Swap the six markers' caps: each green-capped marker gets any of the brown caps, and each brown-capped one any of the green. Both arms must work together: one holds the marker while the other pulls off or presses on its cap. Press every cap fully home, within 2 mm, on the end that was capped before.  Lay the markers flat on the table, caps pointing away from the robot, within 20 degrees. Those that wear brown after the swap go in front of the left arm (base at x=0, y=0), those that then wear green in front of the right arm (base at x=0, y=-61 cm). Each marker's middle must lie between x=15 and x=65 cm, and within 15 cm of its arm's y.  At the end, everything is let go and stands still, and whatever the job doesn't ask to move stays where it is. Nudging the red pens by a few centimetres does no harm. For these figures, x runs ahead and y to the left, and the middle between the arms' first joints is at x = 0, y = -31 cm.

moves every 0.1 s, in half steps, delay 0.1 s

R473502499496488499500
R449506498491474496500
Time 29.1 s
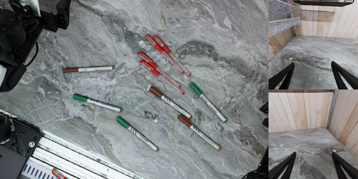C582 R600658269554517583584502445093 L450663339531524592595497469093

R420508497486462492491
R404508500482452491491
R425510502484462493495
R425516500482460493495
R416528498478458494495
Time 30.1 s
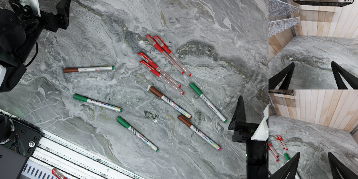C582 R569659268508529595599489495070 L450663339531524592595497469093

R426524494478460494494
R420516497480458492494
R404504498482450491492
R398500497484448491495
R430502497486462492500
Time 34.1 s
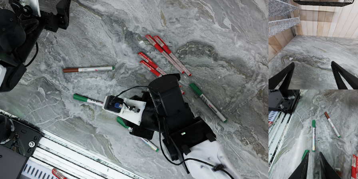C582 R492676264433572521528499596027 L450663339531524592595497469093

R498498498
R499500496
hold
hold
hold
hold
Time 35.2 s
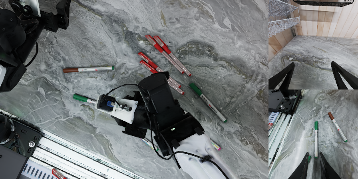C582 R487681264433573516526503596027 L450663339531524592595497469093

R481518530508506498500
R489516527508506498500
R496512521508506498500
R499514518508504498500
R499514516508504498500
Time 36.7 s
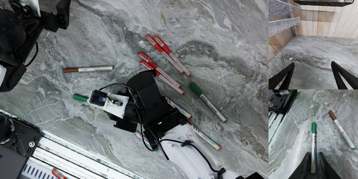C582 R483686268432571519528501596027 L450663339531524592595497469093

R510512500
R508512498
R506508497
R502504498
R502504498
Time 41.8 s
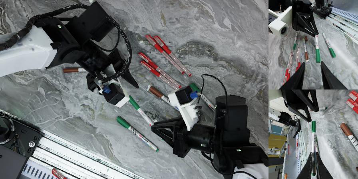C582 R513672253417552519555571544009 L500669273565559452427531439039

R501496506 L506520478491498508500
R501498506 L504522477491498508500
R499496506 L504520477491500508500
R499496506 L504520479491500508500
R499498506 L501516484491498508500
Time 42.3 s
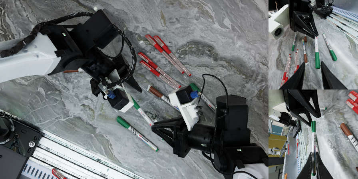C582 R513672254417552520555571544009 L502671271565559452427531439039

L497516486491498508500
L493514487491498508500
L491512487491500508500
L491512487491500508500
L491512487491502508500
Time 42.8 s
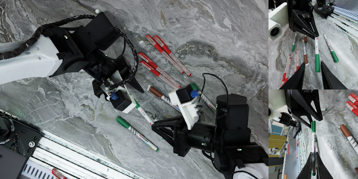C582 R513671254417551520555571545009 L503672271566559453428530438039

L491510487493502507500
L492508489493502505500
L495502493
L497500494
L497498496
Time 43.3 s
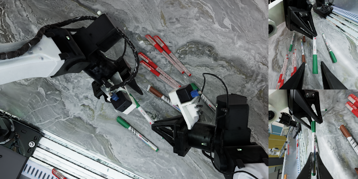C582 R513671254417551520555571545009 L502673269564560451427527437039

L499498496
L500496498
hold
hold
hold
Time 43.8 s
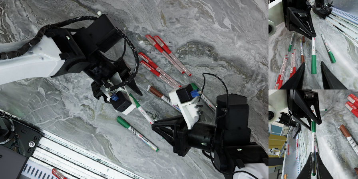C582 R514672254417552520555571545009 L502673269563559450427526437039

hold
hold
L502498498502500500481
L501498496502500500481
L501498496502500500470
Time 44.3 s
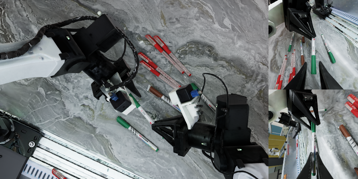C582 R514672254417552520555570545009 L502673269563559450427526437021

L502496498502498500479
L502496498502498500490
L502496498502498500490
L502496498502500500490
L502496500
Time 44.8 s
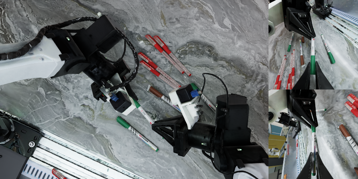C582 R514672254417552520555571545009 L502673268563559450427525437011

L500494500
R503504481488500500492 L495500515509494506490
R505508462475502499492 L489504529514488511490
R506510448465502497492 L484506544518484517490
R508514433456502496492 L480510557520480521490
R510520425452502495492 L477512563521478523490
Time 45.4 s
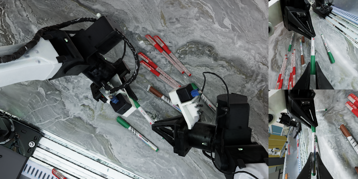C582 R514670254417552519555571543009 L502672268563561452427526437011

R511528417446504494492 L473518572523474526490
R512534412444504494492 L472524577524474528490
R513540408442504495492 L471528581526472530490
R513544408444504492492 L472532579526472530490
R513544408444504492492 L472534579526474528490
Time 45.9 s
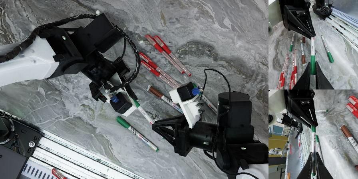C582 R513668254417552518554572543009 L501670268562562452427525436011

R513546408444504492492 L471534583527474525490
R513546408444504492492 L467534586527474525490
R510544425456502494492 L461534585524482518490
R507542442469502496492 L455532584518490511490
R507542442469502496492 L455532582519490513490
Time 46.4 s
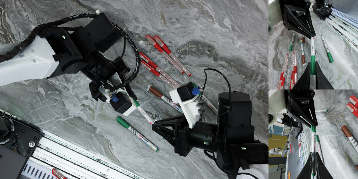C582 R513667254417552519555572543009 L500669270563561453427526436011

R507542452473502497492 L456534569514494511490
R501528473490500500492 L478520535506506501490
R498516498504500499492 L487514515499512494490
R498512502506498501492 L490506512495510493490
R499510504506498501492 L496498511492508491490
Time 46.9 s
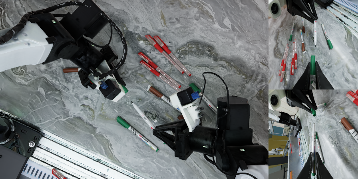C582 R514671252417554517556573539009 L493674278561566457428526436011

R498510502506500501492 L500494508492508489490
R497504505511498502492 L500492508490506490490
R497504507511498502492 L499492506490506490490
R498506502509498502492 L499492506490504490490
R497508496 L502494508493504493490
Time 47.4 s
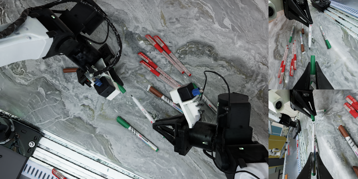C582 R514671255417552521556570544009 L493673278562562452426526438011

R498508490 L502496510493502495490
R497510486 L502498510493500497490
R497510484 L502498510495500497490
R497512482 L502498508
R499512482 L501498504
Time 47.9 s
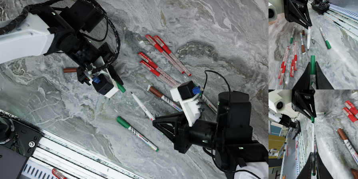C582 R514670256417552522556569546009 L493673278563560451426527438011

R499510484
R498506490
R497502493
R499500496
hold
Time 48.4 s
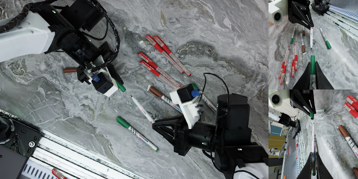C582 R514672254417552521555570545009 L493673278563559450426527438011

hold
hold
hold
hold
R516496519504500491492 L495516487492498512490
R530492539513500483492 L493530473484498521490
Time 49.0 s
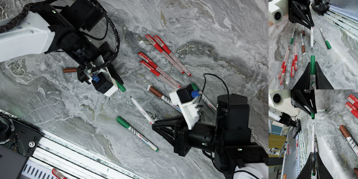C582 R514672254417551520554570546009 L493673278563559450426526438011

R545486565522502475492 L489542461477498531490
R558484581529502468492 L487546456476498535490
R556490571525502469492 L489540461480500532490
R558500568524502465492 L489538474488500525490
R560506568523502463492 L491540483495498517490
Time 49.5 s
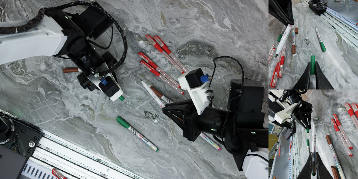C582 R522669266423558528562556555009 L491680273555560442424506435011

R555506563522502465492 L491536485498500513490
R560510570524502465492 L493542487502500510490
R563516574525502463492 L492548489502500508490
R558516568524502467492 L492546489502500508490
R561522572528502464492 L492534491503502506490
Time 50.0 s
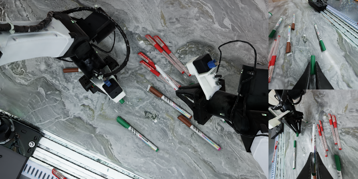C582 R531672277434567535570537561009 L491685272553561441425501434011

R562524578532502463492 L495524493505502505490
R560522578530502466492 L492518491505502505490
R563524584532504465492 L492516491503502506490
R566522587536504463492 L490514490501502506490
R558516579532504467492 L490514490501502506490
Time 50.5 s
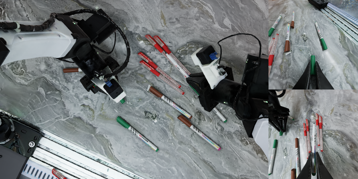C582 R539679287445571543574517565009 L491687272553561441425502434011

R547520564525504473492 L492512489501500506517
R537522554521504480492 L495508493501500504517
R529530543517504484492 L498504498500500502514
R525534536514506489492
R522522528513506491492 L508478509507500493500
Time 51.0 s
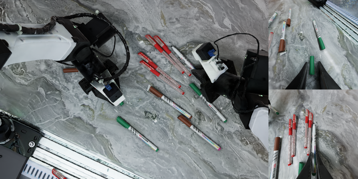C582 R543686293450572548574506567009 L490688270551562441424501435026

R520512521509506492492 L513456514514500487500
R517506513505506493492 L516446517517500482500
R516504509503506493492 L518438517519500480500
R516504509501506494517 L512432512513500483500
R516504509501506494517 L509426506508500488500
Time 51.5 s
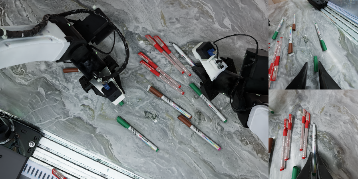C582 R543687295451571551574503567011 L492682273556563446425511435026

R516504509501506494514 L507410505506500491500
R516504507501506494500 L509394506506500491500
R516504507501508494500 L509392506504500491500
R516466517511506494500 L507378505505500493500
R515430524521506494500 L504366501503500495500
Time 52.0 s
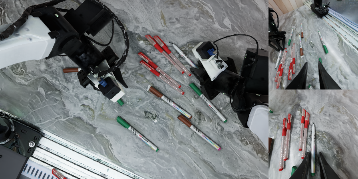C582 R544687295453571552575501567025 L494666275559562449425519436026

R510418522523504494500 L502366500503500493500
R506412521526502495500 L499374496
R503426516522502498500 L495390493500500498500
R500444510516502499500 L495394493498500498500
R500454508512502500500 L495392493499500496500
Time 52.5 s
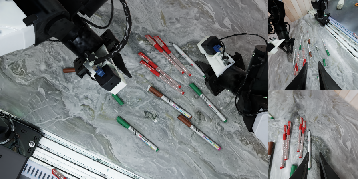C582 R546677298456567560575492565025 L497645277562562451426524437026

R499458506510500500500 L494396491501500496500
R478456504508490500500 L494404489501500494500
R459452500506480499500 L492412489
R431452499504470499500 L491436487
R406450500504462499500 L491454487
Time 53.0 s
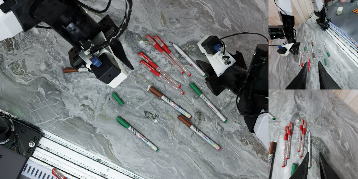C582 R544675298455568558573491568025 L498630278563562453427526437026

R402454496502462502500 L491472487
R400464491498460502500 L494476489
R404474486496460503500 L497474493
R410482485494462503500 L497474493501502494500
R403492482493462503500 L497474494503502493500
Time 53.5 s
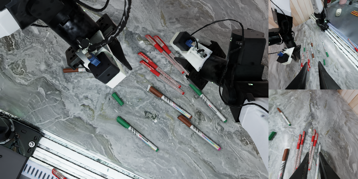C582 R526670299444568546555489583025 L497630277562562452427524437026

R403496480491460504500 L499478494503502493500
R407494483493462503500 L499484496
R405494482493462503506 L501492496
R404496480491460504506
R409498481491462504500
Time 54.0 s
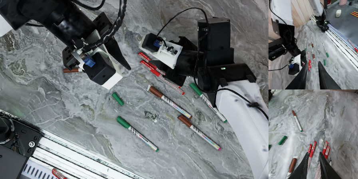C582 R511671297437571532537492592029 L497627276563561452427526437026

R406502479491462504506
R405504473490460502506
R410504475491462504500
R407504473489462504505
R407506471488460502505
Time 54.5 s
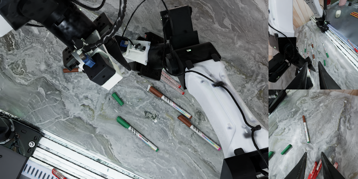C582 R494674297433573514515495599037 L497626276563561452427526437026

R416506473488464502500
R427520471489470504500
R443530468489480504500
R456534472489486504500
R466530480493490505500
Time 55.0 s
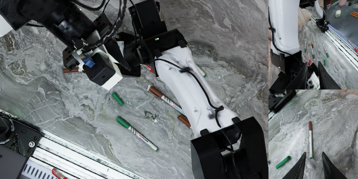C582 R481679295433574501498498600040 L497626276563561452427527437026

R471522487497492507500
R474514493500494508500
R476510492500494508500
R479514488497494507500
R481516483495494505500
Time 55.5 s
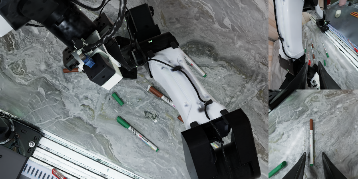C582 R479685295433574499497498600040 L497626276563561452427527437026

R482518481493494505500
R482520481493496505500
R484518481493496505500
R484512479493496505500
R484508479493496505500
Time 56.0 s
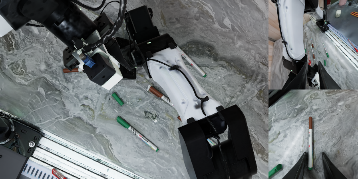C582 R479687295433574499497498600040 L497626276563561452427527437026

R486508478493496505500
R486508478493496505500
R488508478493496503500
R488508478493496503500
R490508478492496502500
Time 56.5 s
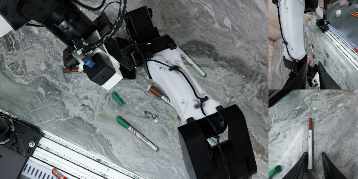C582 R478687295431572499496497600040 L497626276563561452427527437026

R492508481492496502500
R496506489494498499500
R500506492
R503506495
R504506497
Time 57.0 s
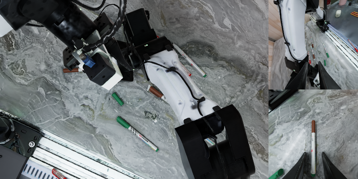C582 R476687293430571497494499600040 L497626276563561452427527437026

R504506499
R504504499
R504504501
R504504501
R504504501
R504504501
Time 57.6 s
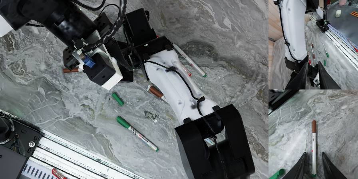C582 R476687293430571496494500600040 L497626276563561452427527437026

R504504501
R504504501
R504504501
R504504501500502498460 L491500518500492500500
R504504501502502498460 L482496536500486500500
R504504499500500498481 L470492559500478500500
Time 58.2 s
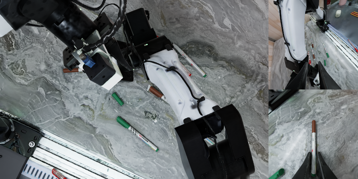C582 R476687293430571495494500600009 L496626277564561453428527436026

R502504502502500500492 L462488577498472500500
R502504502502500500492 L465486564498476500500
R499474506507500503492 L468482555500478500500
R496444511513500506492 L471480550500480500500
R495418515518500507492 L468482555500478500500
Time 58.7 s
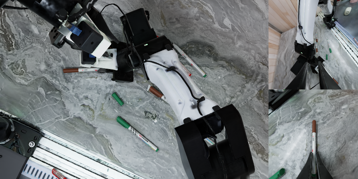C582 R476687293430571495494500600009 L490625291571561464439527425026

R493396518524500510492 L469482553500478500500
R492376520529500513492 L473486548498482500500
R486372521530498517492 L483488530498488500500
R482374524528498519492 L491490518498492500500
R491390508514506520492 L495494505
